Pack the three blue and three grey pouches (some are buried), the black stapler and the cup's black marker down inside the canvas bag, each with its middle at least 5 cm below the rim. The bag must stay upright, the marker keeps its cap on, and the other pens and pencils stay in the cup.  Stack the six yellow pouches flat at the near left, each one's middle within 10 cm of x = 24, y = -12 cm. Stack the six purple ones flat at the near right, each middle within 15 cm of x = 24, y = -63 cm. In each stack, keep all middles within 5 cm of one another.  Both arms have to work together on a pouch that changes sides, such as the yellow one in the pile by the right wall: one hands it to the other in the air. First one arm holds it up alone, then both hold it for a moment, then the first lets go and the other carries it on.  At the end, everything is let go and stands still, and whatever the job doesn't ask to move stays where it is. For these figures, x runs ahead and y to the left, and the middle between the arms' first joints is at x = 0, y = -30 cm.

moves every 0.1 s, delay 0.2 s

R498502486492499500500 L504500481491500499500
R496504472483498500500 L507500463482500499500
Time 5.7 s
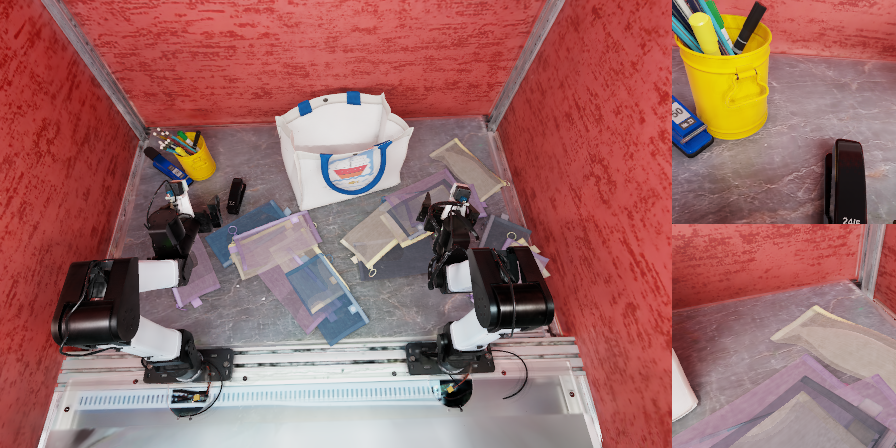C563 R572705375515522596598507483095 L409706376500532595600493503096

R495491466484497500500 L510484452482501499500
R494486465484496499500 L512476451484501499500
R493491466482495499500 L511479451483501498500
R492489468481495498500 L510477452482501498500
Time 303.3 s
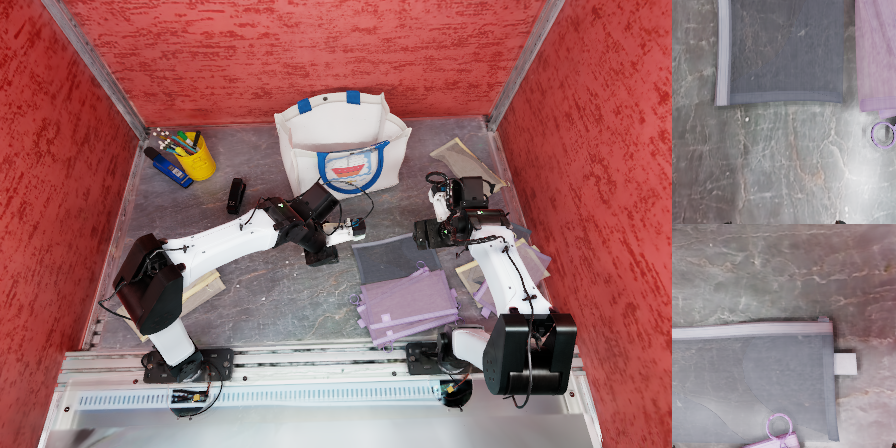C563 R559705348484591537598510519091 L499707336541591508519500402045

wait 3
R500519507504499500500 L502519502502500496500
R500538514509498500500 L504539505505499493500
R500555509507498500500 L499559500503498495500
R500558508505498500500 L495565497501498497500
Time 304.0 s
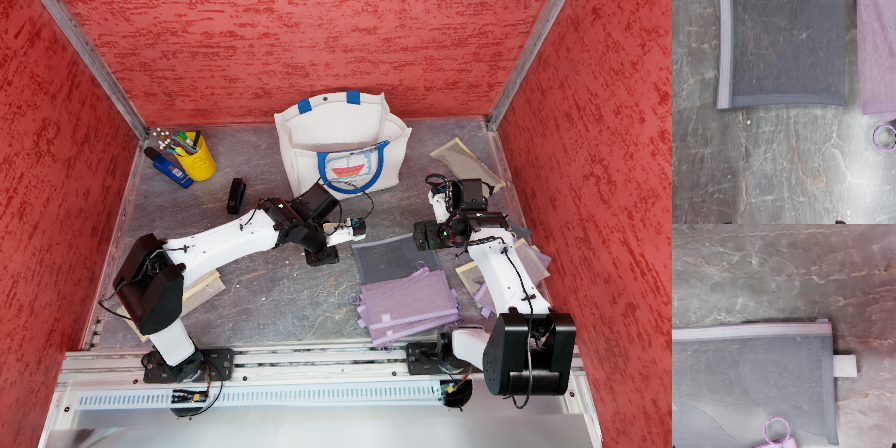C563 R559709348484591538598509519091 L499709337542590509519501402045

R498543509504498500500 L500551500501498498500
R497530510503498500500 L503538501501499498500
R497513511503498500500 L504524502501499498500
R498505507502499500500 L501519500500499499500
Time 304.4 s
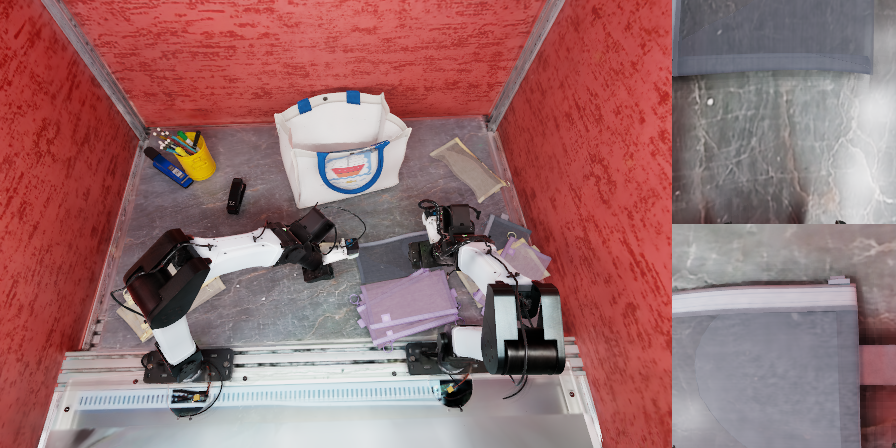C563 R560729345484592535598510519091 L496729334541591507519499402045

R498501504 L498515497
R498502501 L496512496
R498502500 L496509496
R498502499 L496508497
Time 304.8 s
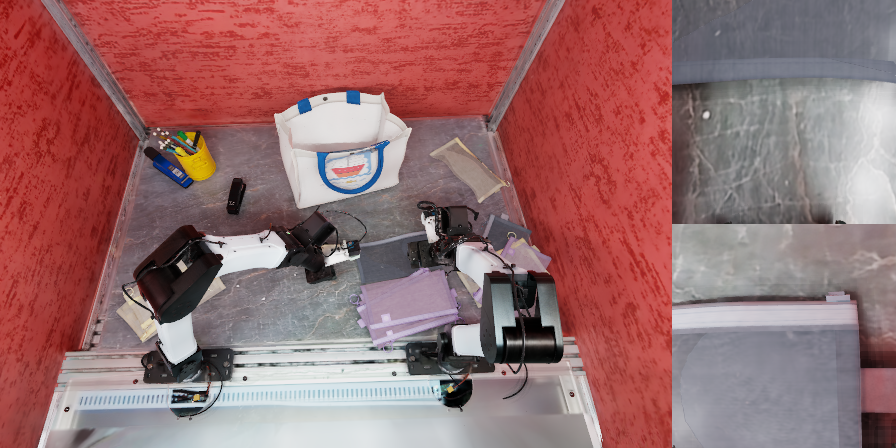C563 R560731347484591538598509519091 L497733335542590509520500402045

R498502499 L496508496
R498503499 L496508496
R498502499 L496507496
R499502499 L497505498
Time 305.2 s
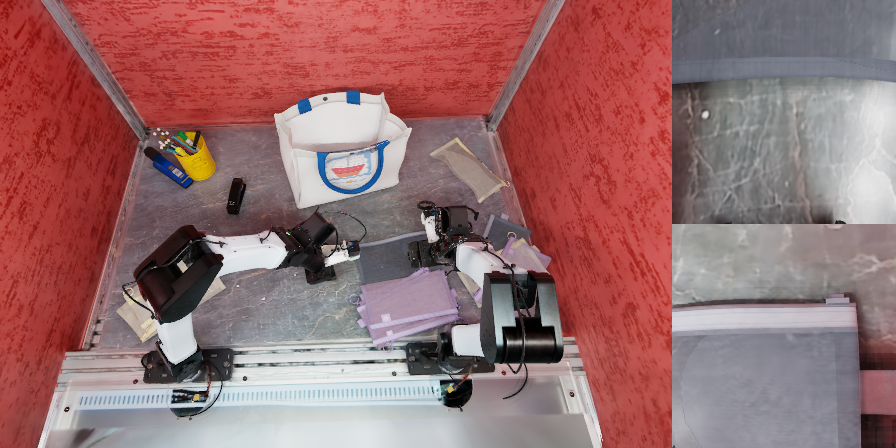C563 R560731347484591538598509519091 L497734335542590509520500402045

L497504498
L497504497
R500503500 L497505497
R500506500 L497504497
